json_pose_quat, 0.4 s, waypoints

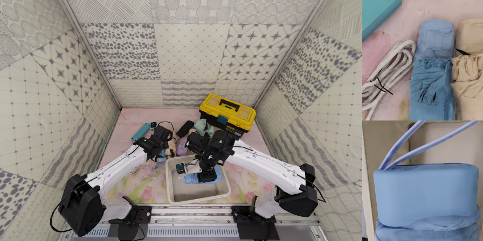R 122 -25 212, -17 17 -97, 98 14 -14, 50. L 329 192 145, 61 13 -78, 20 -98 -1, 70. Camera -44 59 800, 63 0 -77, 0 -100 1
{"right": {"position": [0.122, -0.025, 0.212], "rotation": [0.121, -0.654, -0.747, -0.009], "gripper": 0.050}, "left": {"position": [0.329, 0.192, 0.145], "rotation": [0.038, -0.938, -0.093, -0.331], "gripper": 0.070}}

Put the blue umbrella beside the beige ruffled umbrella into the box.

{"right": {"position": [0.129, -0.008, 0.149], "rotation": [0.129, -0.649, -0.748, -0.052], "gripper": 0.009}, "left": {"position": [0.341, 0.181, 0.082], "rotation": [0.016, -0.928, -0.101, -0.359]}}
